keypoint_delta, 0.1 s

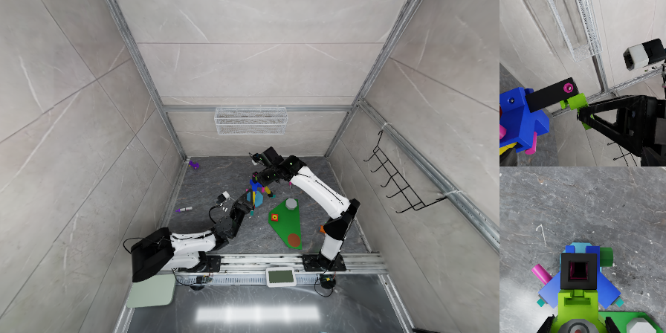R 61 625 449, -32 86 41, 78 0 62, 38. L -11 641 370, 38 -15 91, 30 -91 -27, 90. Camera 910, 0 76 65, 100 0 0

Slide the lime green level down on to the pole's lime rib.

R499511500537507515477507468 L500500500501496499498504501
